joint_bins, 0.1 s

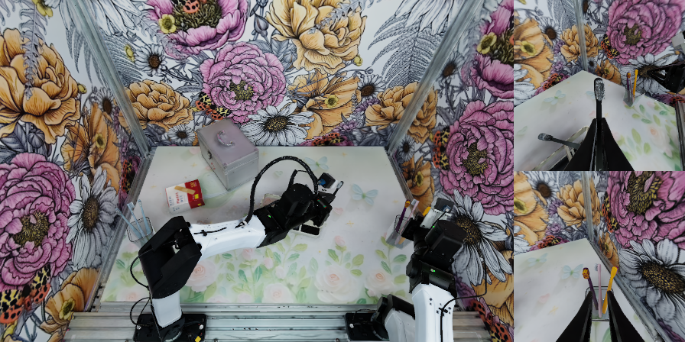R joints -28 35 23 -7 -2 -1, 250 -435 210, 84 -42 -33, -45 -89 0, 21. L joints -58 103 71 16 -3 -1, 296 -162 246, 54 -80 -27, -82 -57 1, 7. Camera -140 55 883, 65 0 -76, 0 -100 0

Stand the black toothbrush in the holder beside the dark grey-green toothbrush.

127 128 128 128 127 128 61 129 132 123 150 129 129 0
